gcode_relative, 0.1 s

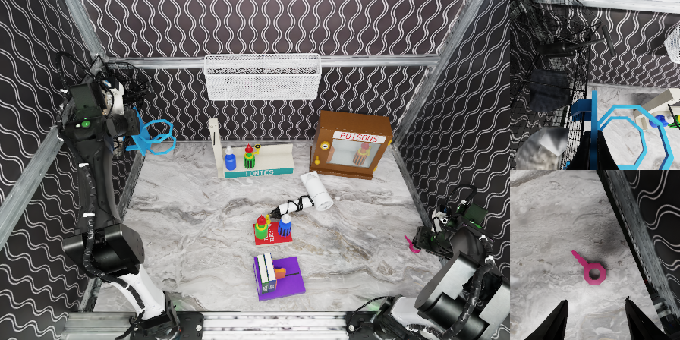R 219 -482 75, 31 -14 -94, -41 -91 0, 57. L 476 416 371, 82 2 -57, 6 -100 5, 6. Camera -122 51 888, 62 1 -78, 0 -100 -1

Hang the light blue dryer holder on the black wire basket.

T1 G91 G1 X0.0 Y0.0 Z0.0 A0.0 B0.0 C0.0 S55.9
T2 G91 G1 X0.0 Y0.0 Z0.0 A0.0 B0.0 C0.0 S0.0
